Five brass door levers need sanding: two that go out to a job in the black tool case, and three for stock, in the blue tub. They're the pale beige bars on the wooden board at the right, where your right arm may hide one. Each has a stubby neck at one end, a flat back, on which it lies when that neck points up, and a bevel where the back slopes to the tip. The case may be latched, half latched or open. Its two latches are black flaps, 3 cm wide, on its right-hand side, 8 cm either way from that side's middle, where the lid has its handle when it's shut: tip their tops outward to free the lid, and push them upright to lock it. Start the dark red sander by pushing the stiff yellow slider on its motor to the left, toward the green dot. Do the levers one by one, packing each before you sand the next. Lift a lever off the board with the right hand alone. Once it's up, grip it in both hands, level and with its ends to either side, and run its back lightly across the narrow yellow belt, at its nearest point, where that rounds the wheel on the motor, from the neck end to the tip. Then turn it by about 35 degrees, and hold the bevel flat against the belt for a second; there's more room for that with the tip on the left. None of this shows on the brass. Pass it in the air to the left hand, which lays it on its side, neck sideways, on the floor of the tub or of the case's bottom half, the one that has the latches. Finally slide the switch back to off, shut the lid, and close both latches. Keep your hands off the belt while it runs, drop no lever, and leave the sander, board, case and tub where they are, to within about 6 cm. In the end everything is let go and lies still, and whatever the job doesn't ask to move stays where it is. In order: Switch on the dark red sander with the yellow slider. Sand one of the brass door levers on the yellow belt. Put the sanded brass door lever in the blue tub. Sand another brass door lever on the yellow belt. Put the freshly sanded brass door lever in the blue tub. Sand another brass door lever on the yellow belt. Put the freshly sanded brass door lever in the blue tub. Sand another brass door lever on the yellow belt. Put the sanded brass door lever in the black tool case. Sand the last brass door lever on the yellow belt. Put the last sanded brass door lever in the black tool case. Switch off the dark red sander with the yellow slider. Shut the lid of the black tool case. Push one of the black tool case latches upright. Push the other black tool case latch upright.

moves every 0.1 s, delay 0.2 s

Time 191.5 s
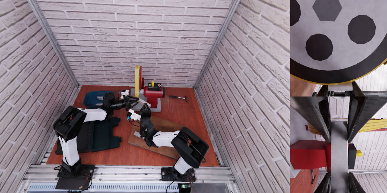C550 R511666375506503600499400503027 L501669383596499528500400498027

hold
hold
hold
hold
hold
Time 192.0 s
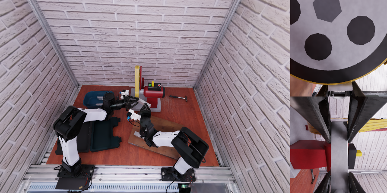C550 R511666375506503600499400503027 L501669383596499528500400498027

hold
hold
hold
hold
hold
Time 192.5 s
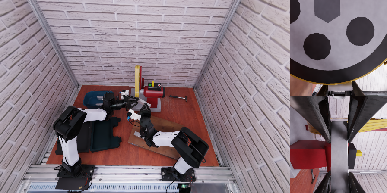C550 R511666375506503600499400503027 L501669383596499528500400498027

hold
hold
hold
hold
hold
